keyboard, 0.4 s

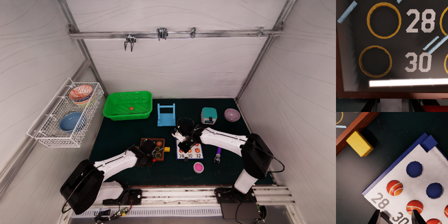R 90 786 383, -20 96 19, 68 0 73, 37. L -144 845 316, 0 96 27, 100 1 -3, 35. Camera 874, -1 76 65, 100 1 0

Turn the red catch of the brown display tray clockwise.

-
